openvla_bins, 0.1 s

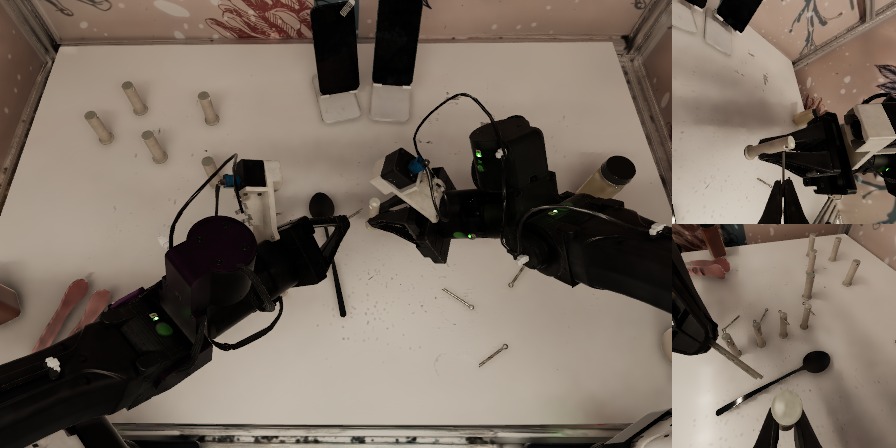R 57 -8 631, -82 2 57, 27 -86 43, 13. L 3 2 574, 70 -44 56, 54 -17 -82, 2. Camera 700, -1 -44 -90

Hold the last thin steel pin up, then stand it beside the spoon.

128 128 128 128 128 128 0 128 127 127 129 129 128 0
